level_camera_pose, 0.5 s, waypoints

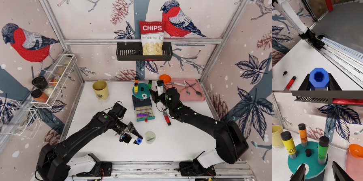R 116 631 549, -46 21 86, 88 -3 48, 45. L 13 662 228, 83 38 -41, -56 48 -68, 26. Camera 885, 0 76 65, 100 0 0
R529658387454521586588497548045 L503665307583538459444548432026

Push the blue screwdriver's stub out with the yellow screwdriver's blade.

R513661380465532588593497537044 L503665307583538459444548432000
